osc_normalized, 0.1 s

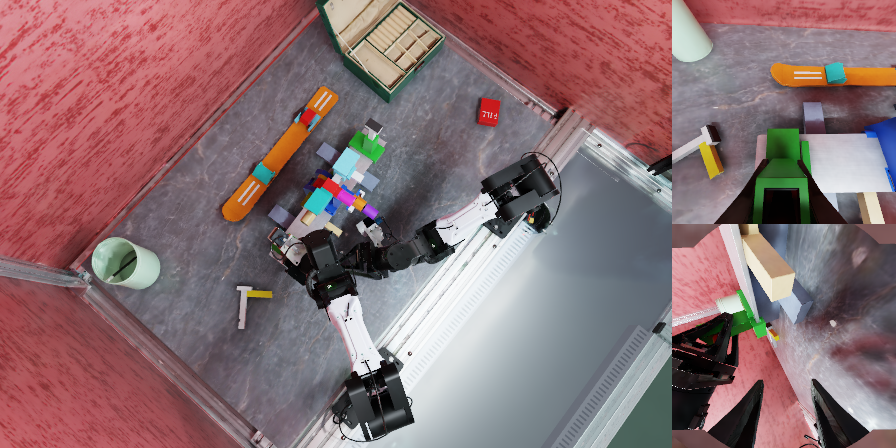R 226 117 65, 59 68 -44, -46 -17 -87, 47. L 354 177 100, 71 4 -70, 6 -100 1, 26. Camera 149 255 1323, 13 -16 -98, -77 -64 0

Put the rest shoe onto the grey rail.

[0.000, 0.000, 0.000, 0.000, 0.000, 0.000, -0.05, 0.001, -0.003, 0.000, 0.000, 0.000, 0.000, 1.00]
